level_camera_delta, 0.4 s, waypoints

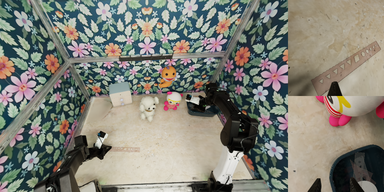R 348 692 535, -30 87 38, 40 -24 88, 40. L -246 777 274, 59 67 45, 79 -38 -47, 0. Camera 824, -2 73 69, 100 3 0

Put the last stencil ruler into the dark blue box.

R400497450497493497500
